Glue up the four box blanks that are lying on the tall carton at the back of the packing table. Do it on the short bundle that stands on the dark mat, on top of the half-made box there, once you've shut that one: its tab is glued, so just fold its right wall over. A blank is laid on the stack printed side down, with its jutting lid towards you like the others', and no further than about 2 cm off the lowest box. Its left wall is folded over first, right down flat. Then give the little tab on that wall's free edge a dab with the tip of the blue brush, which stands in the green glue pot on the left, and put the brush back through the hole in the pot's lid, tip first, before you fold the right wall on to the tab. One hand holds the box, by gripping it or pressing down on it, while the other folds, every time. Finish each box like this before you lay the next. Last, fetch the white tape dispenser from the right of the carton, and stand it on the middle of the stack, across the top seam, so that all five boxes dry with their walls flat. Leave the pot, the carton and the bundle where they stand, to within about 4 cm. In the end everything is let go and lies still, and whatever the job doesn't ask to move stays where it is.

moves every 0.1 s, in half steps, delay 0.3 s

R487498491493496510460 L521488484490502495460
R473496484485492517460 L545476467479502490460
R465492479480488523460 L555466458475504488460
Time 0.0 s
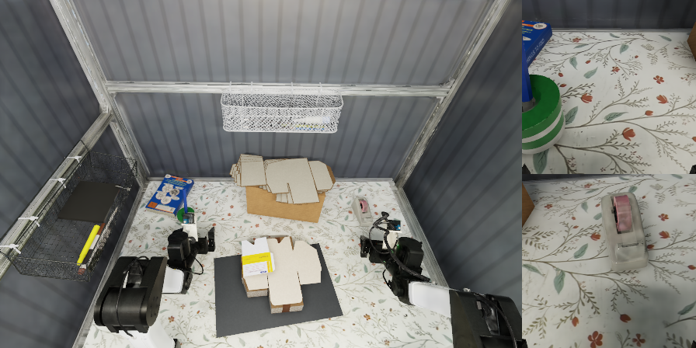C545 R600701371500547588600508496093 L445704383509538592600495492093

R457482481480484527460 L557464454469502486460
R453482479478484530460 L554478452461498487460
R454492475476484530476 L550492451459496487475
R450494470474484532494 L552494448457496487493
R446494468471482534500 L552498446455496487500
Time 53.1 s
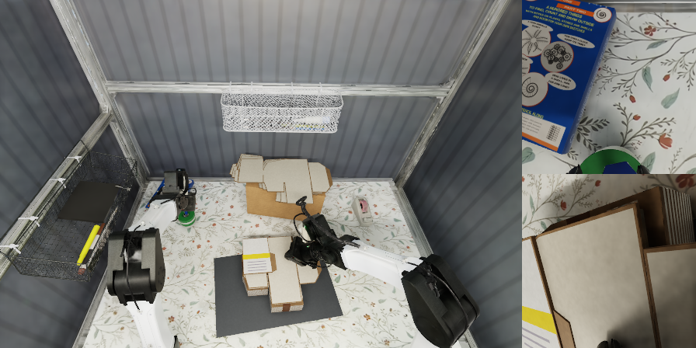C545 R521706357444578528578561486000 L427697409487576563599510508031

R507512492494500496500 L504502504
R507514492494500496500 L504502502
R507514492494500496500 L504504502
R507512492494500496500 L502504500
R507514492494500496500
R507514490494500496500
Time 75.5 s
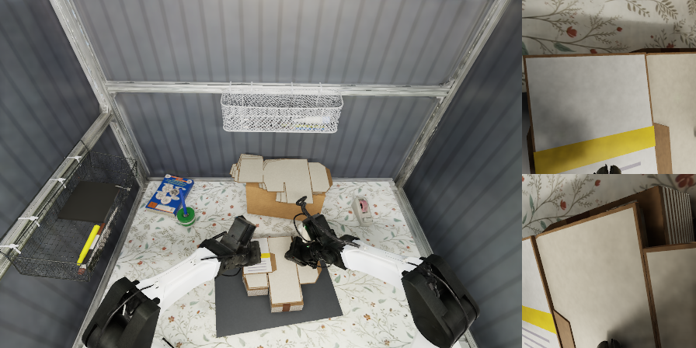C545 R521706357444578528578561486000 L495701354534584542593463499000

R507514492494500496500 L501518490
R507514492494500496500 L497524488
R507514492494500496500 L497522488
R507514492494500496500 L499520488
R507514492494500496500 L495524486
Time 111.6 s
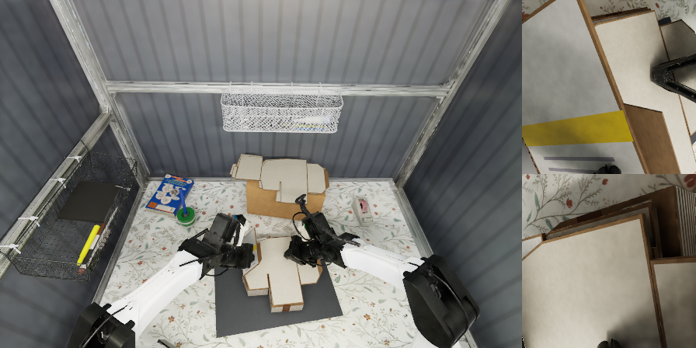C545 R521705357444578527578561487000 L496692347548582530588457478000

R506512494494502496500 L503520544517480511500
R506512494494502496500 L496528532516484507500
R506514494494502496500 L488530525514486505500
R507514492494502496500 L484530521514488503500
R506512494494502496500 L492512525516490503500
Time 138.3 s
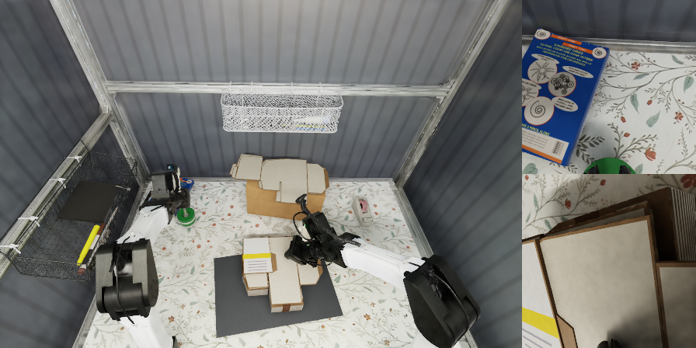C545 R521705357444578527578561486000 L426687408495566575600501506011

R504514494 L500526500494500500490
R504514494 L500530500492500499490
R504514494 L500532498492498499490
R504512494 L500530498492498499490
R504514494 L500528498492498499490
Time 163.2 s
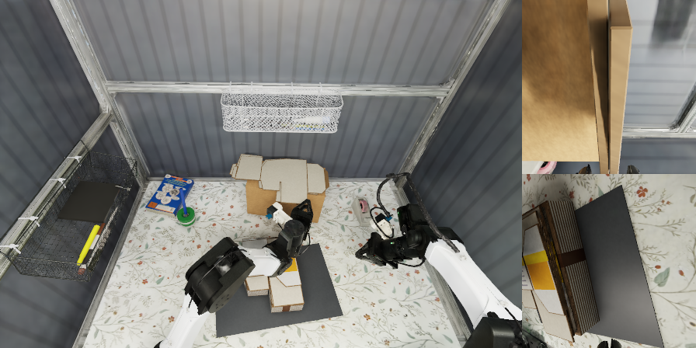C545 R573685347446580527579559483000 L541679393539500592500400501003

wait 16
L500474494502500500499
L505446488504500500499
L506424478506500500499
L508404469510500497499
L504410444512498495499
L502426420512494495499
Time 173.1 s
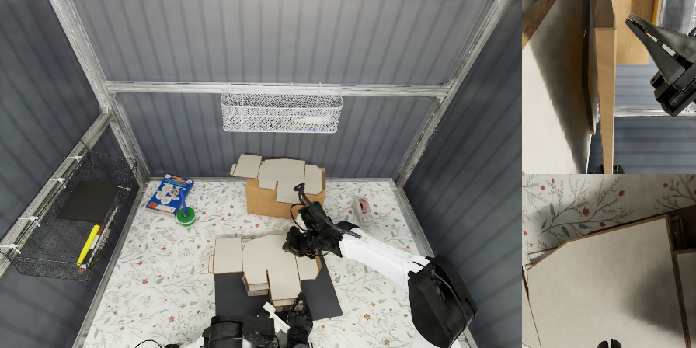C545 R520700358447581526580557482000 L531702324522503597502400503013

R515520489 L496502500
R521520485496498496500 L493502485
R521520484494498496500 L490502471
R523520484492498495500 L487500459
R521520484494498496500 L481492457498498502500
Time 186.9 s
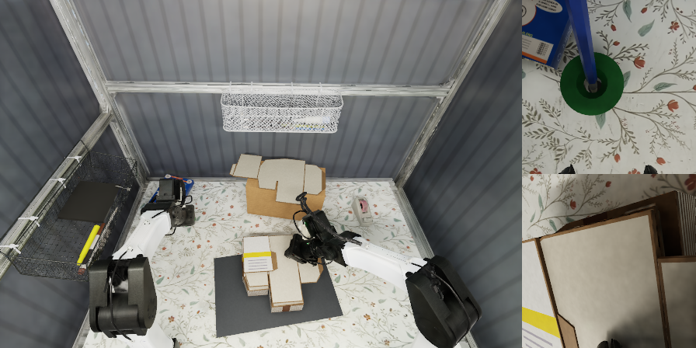C545 R521703357444578527578561486000 L432691388494584554600502509040

R502512494 L490450553522506500500
R502512494496502496500 L492450552522506500500
R502512494 L494450552520506499500
R504514494494502496500 L492452552520506499500
R502512494494502496500 L492452552520504499500
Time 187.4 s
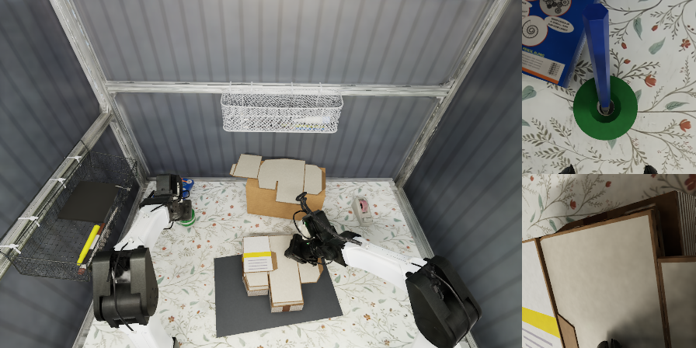C545 R521703357444578527578561486000 L428691393492583555600503509040

R502512494 L495454544520506499500
R504512494496502496500 L497452540520506497500
R502512494496502496500 L499452536520506497500
R502512494 L501450536520506497500
R504512494 L501452536520506497500
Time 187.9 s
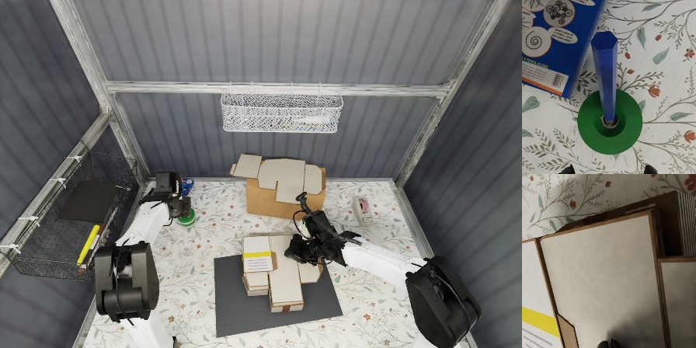C545 R521703357444578527578561486000 L427691395492583555599504509040

R504512494494502496500 L503452536520506497500
R504512494494502496500 L502458530516504497500
R502512494494502496500 L503470520512504499500
R504512494496502496500 L503484510506502498500
R504512494494502496500 L502494502
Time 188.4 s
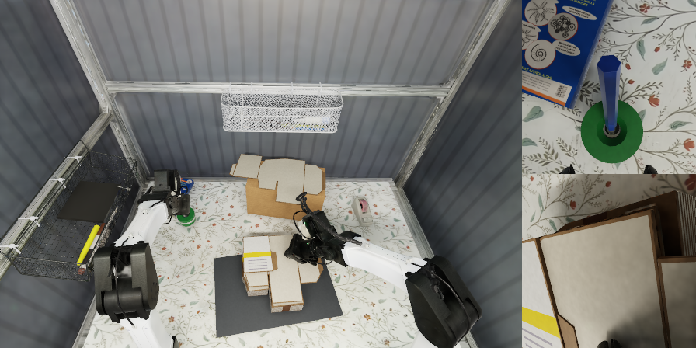C545 R521703357444578527578561486000 L427687399492580560600503509040

R504514494494502496500
R502512494
R504512494496502496500
R504512494494502496500 L497516516500500498491
R504514494494502496500 L494530528498500496491
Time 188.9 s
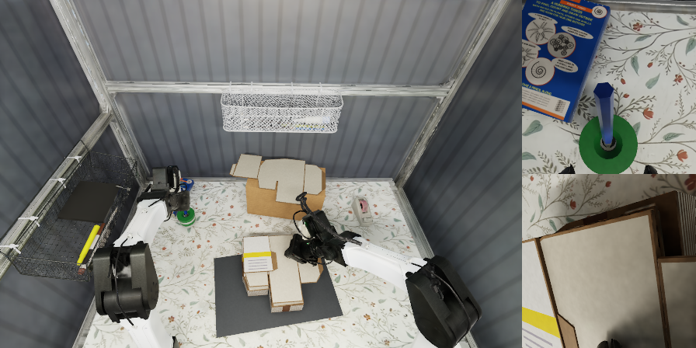C545 R521703357444578527578561486000 L427686400494578562600502507040

R504512494496502496500 L494538534498500494494
R502512494496502496500 L496546530
R502512494496502496500 L500540524
R504512494496502496500 L500530524
R504514494494502496500 L501520520
R502512494494502496500 L501518516
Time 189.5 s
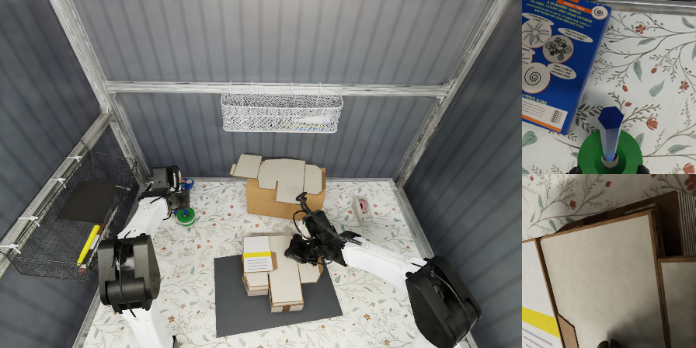C545 R521703357444578527578561486000 L426691405496579561600500507031

R502512494494502496500 L501520514
R502512494 L501522514
R502512494 L501526514
R504512494 L501526514
R502514494494502496500 L501524512
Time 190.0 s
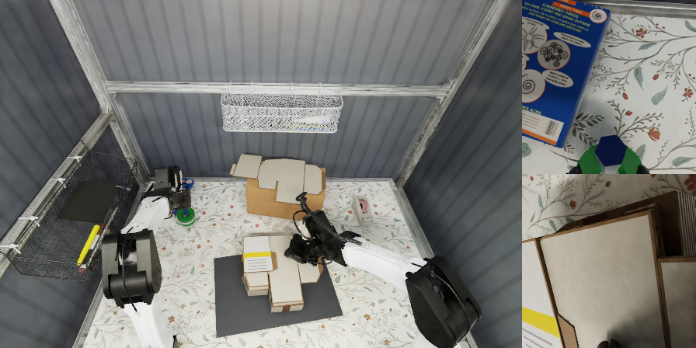C545 R521703357444578527578561486000 L426694408496578563600500507031

R502512494 L501518508
R502512494 L504514506
R502512494 L502512504
R502512494 L502512502
R504512494 L502514502
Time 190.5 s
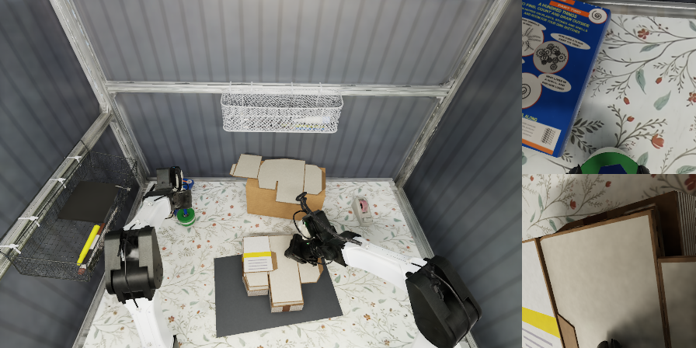C545 R521703357444578527578561486000 L426696409496578562600500507031

R502512494 L502514500
R502512494496502496500 L504514500
R502512494 L502508500
R502514494494502496500 L502504500
R502514494494502496500
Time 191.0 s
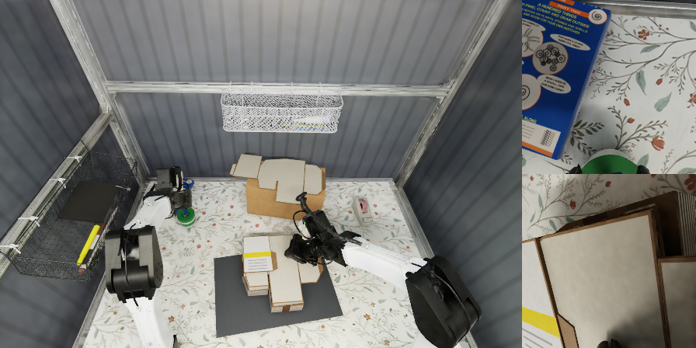C545 R521703357444578527578561486000 L425697410496578562600500507031

R502512494494502496500
R504514494494502496500 L502500498500500500481
R504512494 L500498498500500502481
R502512494496502496500 L500498498500500502478
R502512494 L500498498500500502487
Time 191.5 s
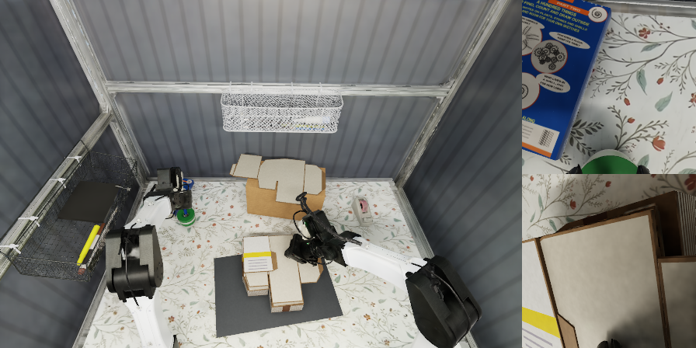C545 R521703357444578527578561486000 L425697410496578562600499508022

R502512494 L498498498500500502490
R504512494494502496500 L498498498500500502490
R502514494494502496500 L498498498500500502490
R502512494 L500460496508500503490
R502512494 L500420496518500503490
R502512494 L501382492526500504490
R502512494496502496500 L501350488532500504490
R502514494496502496500 L501356484532500504490
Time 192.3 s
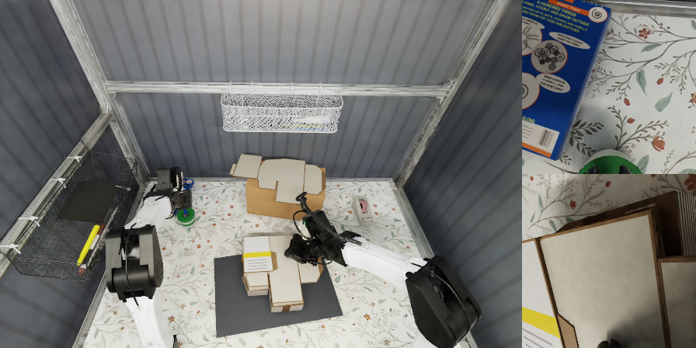C545 R521703357444578527578561486000 L425696410496578563600499508011

R504512494494502496500 L501380482526500504490
R502514494494502496500 L501416484518500503490
R502512494496502496500 L501438486514500503490
R502512494 L526450474510500501490
R502512494496502496500 L551454460508500501490
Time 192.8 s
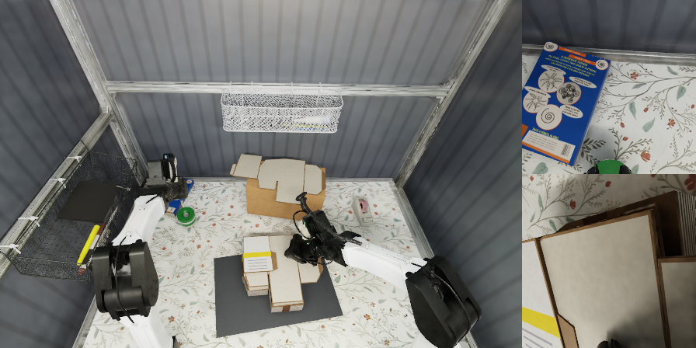C545 R521703357444578527578561486000 L426674409494566575600500508011

R504512494 L549460461506500500490
R504512494494502496500 L557470460
R502512494 L555482456500496502490
R502514494 L562494446496494502490
R502512494496502496500 L549490455498494502490
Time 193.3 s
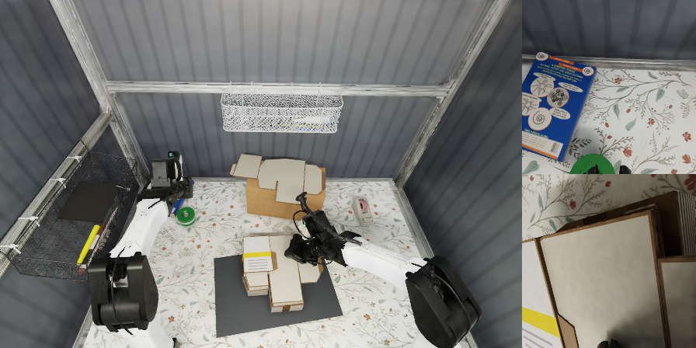C545 R521703357444578527578561486000 L435668405497563578600500504011

R502512494494502496500 L548488453500492500490
R502512494 L548488451498490500490
R504512494 L556492444498490502490
R502512494 L545490455498492502490
R502512494 L544492453498492502490
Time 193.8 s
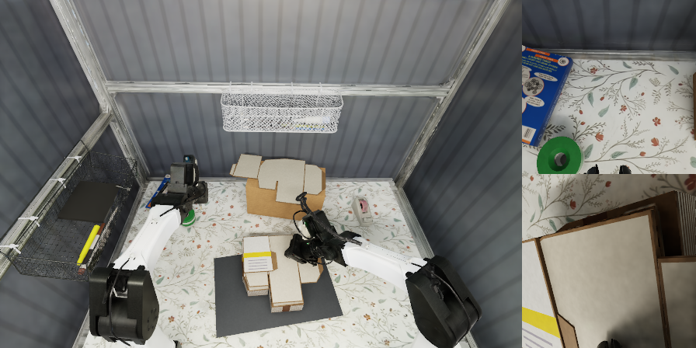C545 R521703357444578527578561486000 L447668398496565576600501504011

R502514494 L542494451498490502490
R502514494 L552494444496490502490
R504514494 L542494451498492500490
R504512494 L538492453498490500490
R502512494496502496500 L538494453498488502490
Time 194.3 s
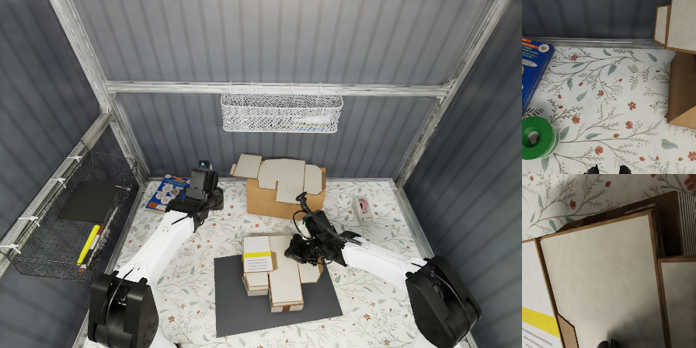C545 R521703357444578527578561486000 L462668391497566575600501503011

R502514494496502496500 L550494445498488504490
R502514494496502496500 L540492453498492502490
R502512494494500496500 L535486456500490502490
R504512494496502496500 L535484458500488502490
R502512494 L547480455500488502490
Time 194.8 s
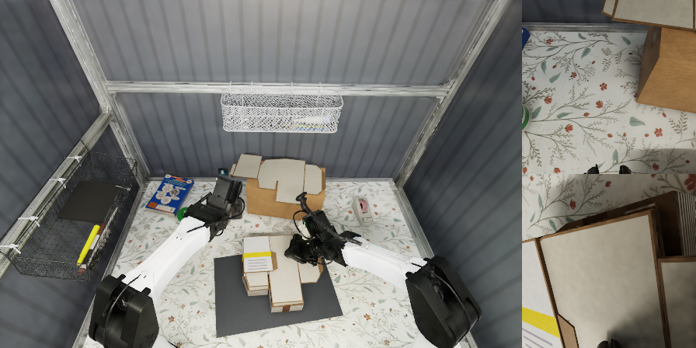C545 R521703357444578527578561486000 L477669383498568573600501501011

R502512494 L541482465502490502490
R502512494 L537490467500488502490
R502512494 L537502463496488506490
R502512494496502496500 L549500459496488506490
R502512494 L539498465498490506490
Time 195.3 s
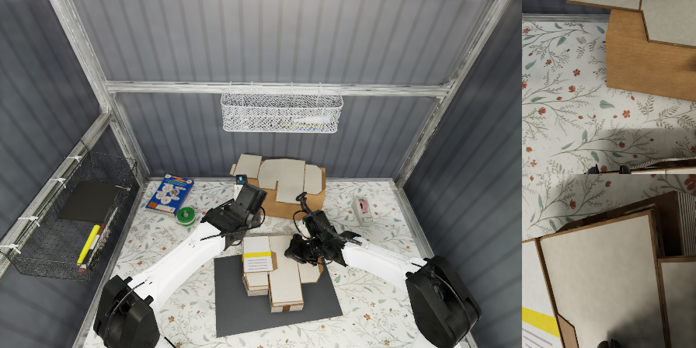C545 R521703357444578527578561486000 L488667375499568573600499502011

R502512494 L533504464498488506490
R502514494494502496500 L533508464498488506490
R504512494494502496500 L537510465500488506490
R502512494 L533508466500490506490
R502514494 L516514475502490504490
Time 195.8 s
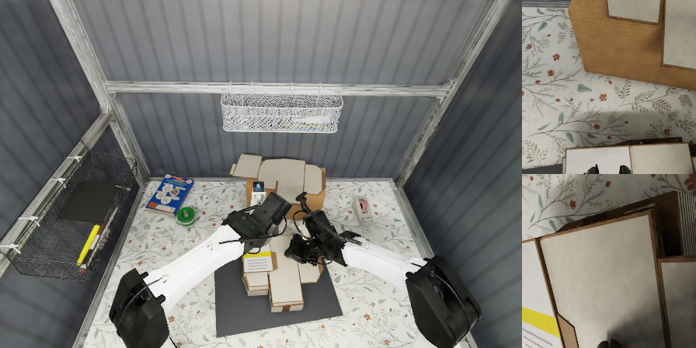C545 R521703357444578527578561486000 L501668369498570571600499504011

R502514494 L503516484504490504490
R502512494 L497520488504490504490
R502512494 L495526490504490506490
R502512494 L499528490504492506490
R502512494 L497524492504494506490
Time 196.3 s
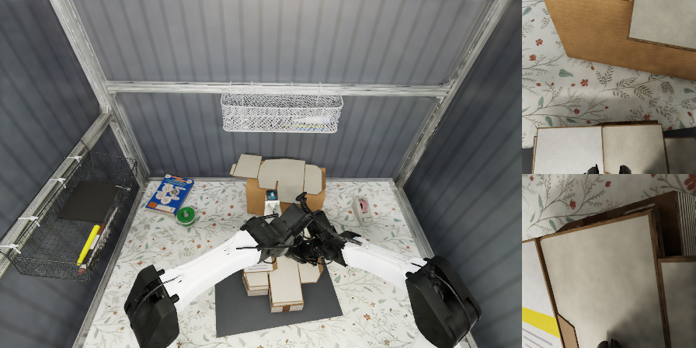C545 R521703357444578527578561486000 L509670363499571571600497505011

R502512494 L496520494504494506490
R502512494 L494518496506494506490
R502512494 L496520496506494506490
R502512494 L492518495504496506490
R502512494 L490514497504496506490
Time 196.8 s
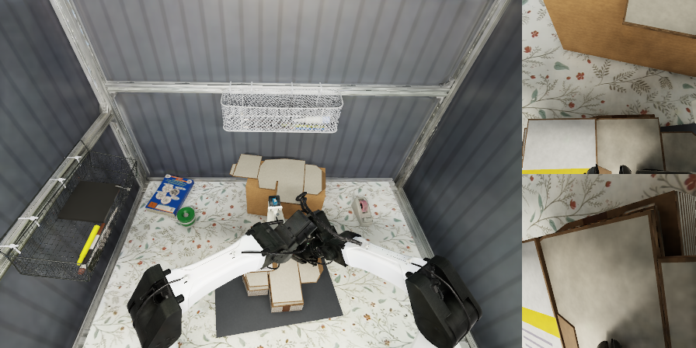C545 R521703357444578527578561486000 L511674362499571571600496506011

R502512494 L488508499504496506490
R502512494 L486506499504496506490
R502512494 L486506499503496508490
R502512494 L486506499503496508490
R502512494 L488504499501496508490
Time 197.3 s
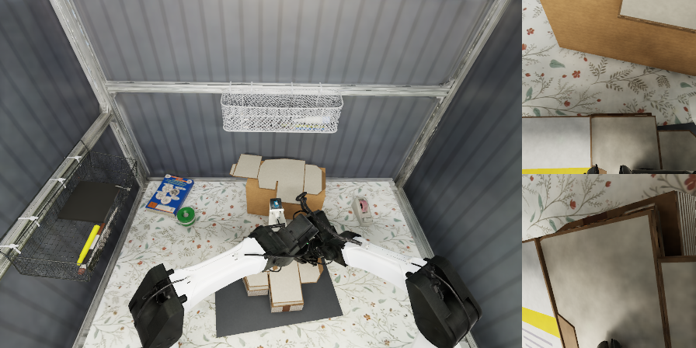C545 R521703357444578527578561486000 L512675361499570571600496506011

R502512494 L490502499502496506490
R502512494 L492504497
R502512494 L494504498
R502512494 L496504498
R502512494 L496504498
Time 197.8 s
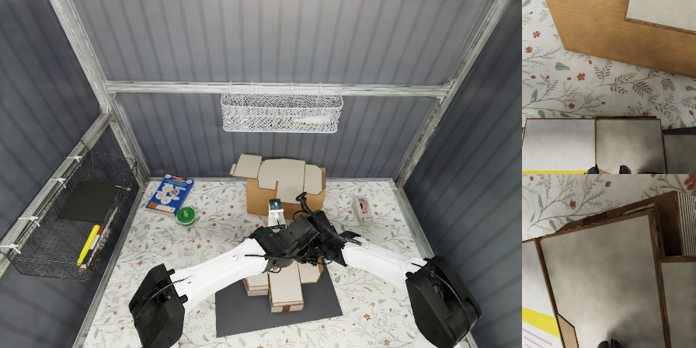C545 R521703357444578527578561486000 L511675361496569573600498508011

R502512494
R504512494
R502514494
R502512494
R502512494 L506508498498500500490
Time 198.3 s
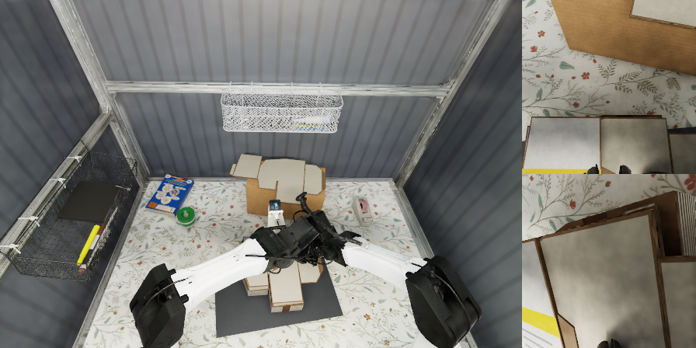C545 R521703357444578527578561486000 L510676361494569572600500508011

R502512494 L510514499498500502490
R502514494 L512518499496500504490
R502512494 L510512499
R502512494 L508506501
R502512494 L506510500498500500490
R502512494 L508516503498502502490
R502512494 L508520503496502504490
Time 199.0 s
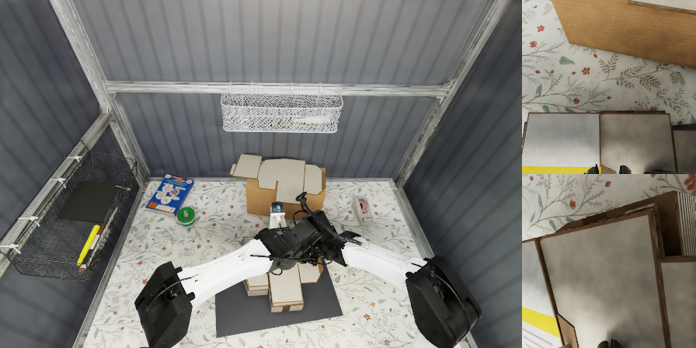C545 R521703357444578527578561486000 L511679360493570571600502508011

R502512494 L508520503
R502512494 L508520503
R502512494 L508520501
R502512494 L508520501
R502512494 L508520501
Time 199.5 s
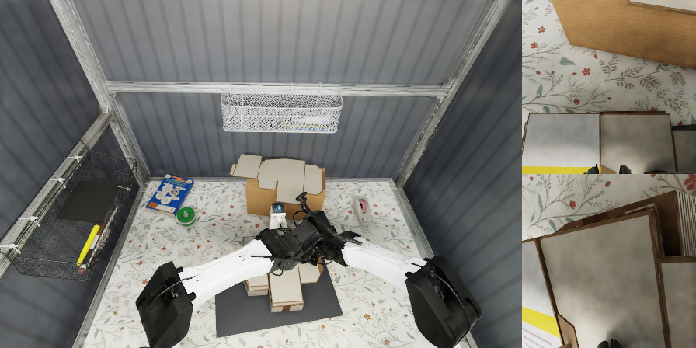C545 R521703357444578527578561486000 L511679360492569572600503508011

R502512494 L508520501
R502512494 L508520501
R502512494 L508520499
R502512494 L508520499
R502512494 L502484496501502492490
R502514494 L497450492505502484490
R502512494 L474426498510502479490
R502512494 L453404507514502475490
R502512494 L432412523514502479490
R502512494 L425436539513502485490
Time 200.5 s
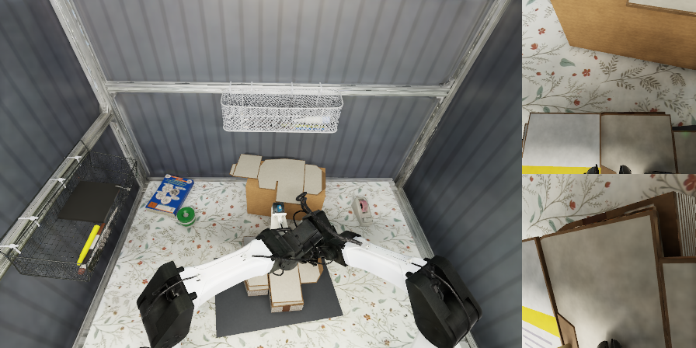C545 R521703357444578527578561486000 L511678360493569572600502508011

R502512494 L429466545509506493490
R502514494 L451482535506510496490
R502512494 L457476535506512496490
R502512494 L453466537510512495490
R502512494 L441462544511510493490
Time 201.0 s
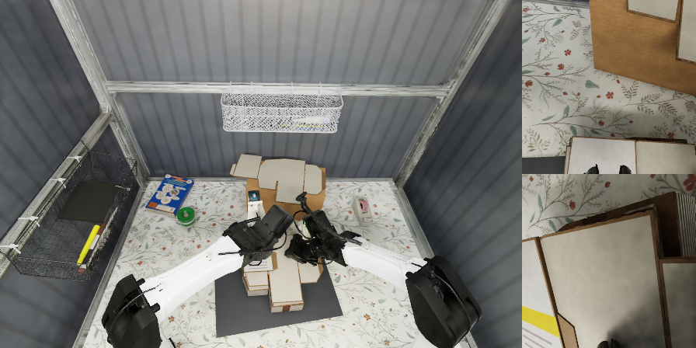C545 R521703357444578527578561486000 L494670367493566574599497512011

R502512494 L453462535513510493490
R502512494 L457462537513512493490
R502512494 L455464539513512493490
R502512494 L443462546513512493490
R502512494 L455460537515510493490
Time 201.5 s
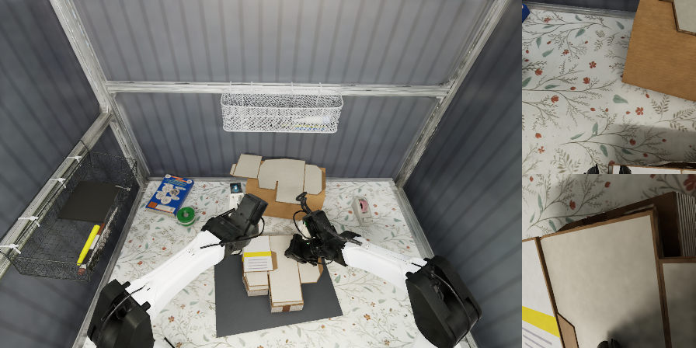C545 R521703357444578527578561486000 L482670373492566575599499511011

R502512494 L459458535514512495490
R502512494 L459458539516514495490
R502514494 L445458546516512495490
R502512494 L455458539516510495490
R502512494 L459458539516512495490
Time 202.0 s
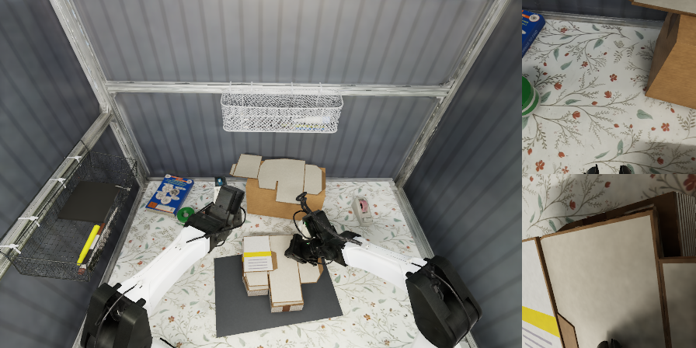C545 R521703357444578527578561486000 L469671381492566574599500511011

R502514494 L459460543516514497490
R502514494 L444460550516514497490
R502512494 L457462545516512497490
R502512494 L462462549518514499490
R502512494 L462456555518514499490
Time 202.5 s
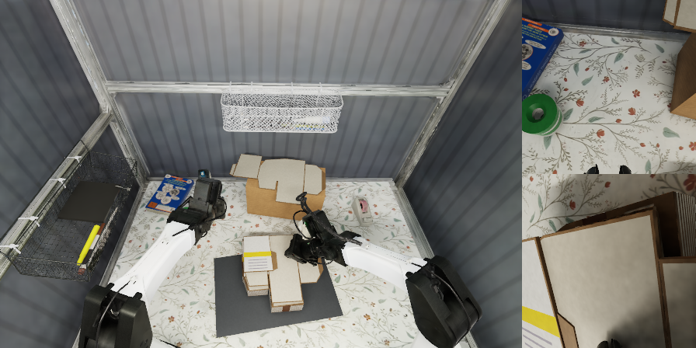C545 R521703357444578527578561486000 L455670387490565575599501512011

R502514494 L449450562520514499490
R502512494 L456446555522512500490
R502512494 L458448555522512500490
R502512494 L458452557522514500490
R502512494 L451456561522514500490
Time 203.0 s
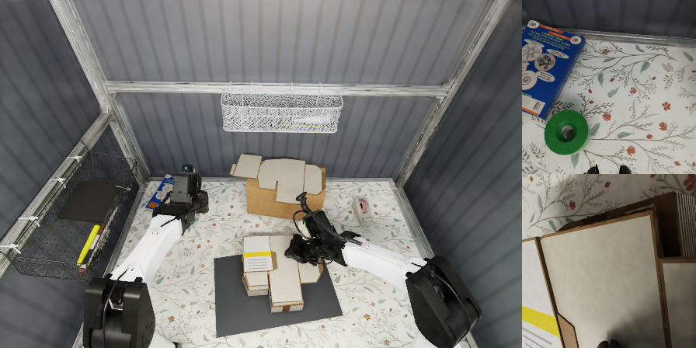C545 R521703357444578527578561486000 L441672394489566575599502513011

R502512494 L456456553522512500490
R502512494 L473462544522512500490
R502512494 L489464541522514500490
R502512494 L491466539522512500490
R502512494 L489470535520510499490
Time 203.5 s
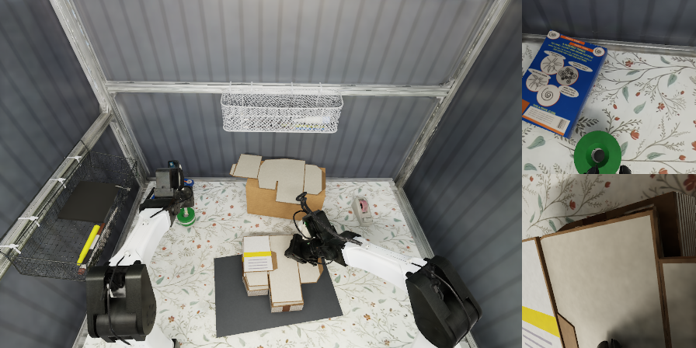C545 R521703357444578527578561486000 L431674400490565575599502512011

R502512494 L492468531520510499490
R502512494 L494468530520510499490
R502512494 L494470528518508499490
R502512494 L494474526518508499490
R502512494 L494476524516508499490
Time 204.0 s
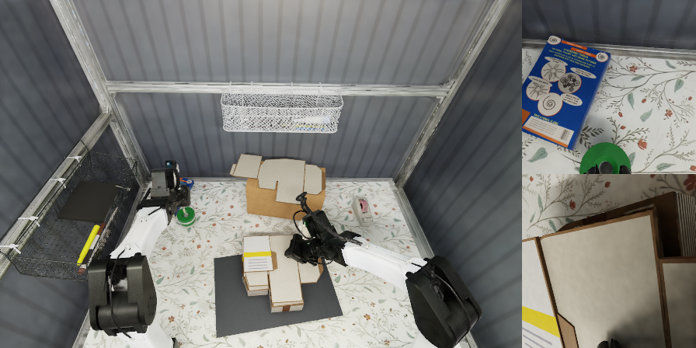C545 R521703357444578527578561486000 L428676403491564577599502510011

R502512494 L496474522516508501490
R502512494 L499472518516508501490
R502512494 L503470516514508499490
R502512494 L503470514514508499490
R502512494 L503470514514508499490
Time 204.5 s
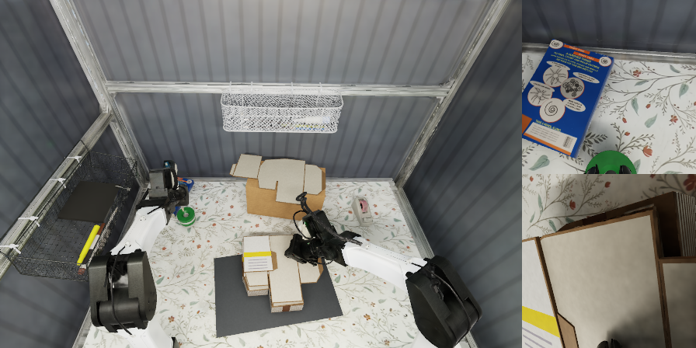C545 R521703357444578527578561486000 L426677405491563577600502510011

R502512494 L503470514514508499490
R502512494 L503474512512506499490
R502514494 L503478508510504501490
R502512494 L502484504506502500490
R502512494 L502490500
